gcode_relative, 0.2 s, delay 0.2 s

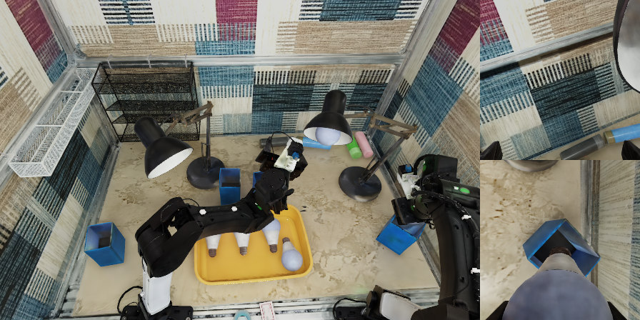R 224 -401 220, 35 -28 -89, 3 -95 31, 64. L 390 -53 307, 97 -19 15, -15 -95 -29, 86. Camera -163 71 886, 65 0 -76, 1 -100 0

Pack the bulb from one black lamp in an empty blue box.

T1 G91 G1 X-1.7 Y-2.3 Z-0.7 A0.3 B0.3 C-0.7 S53.9
T2 G91 G1 X-11.0 Y-15.8 Z0.2 A-0.2 B-2.2 C-1.4 S85.8
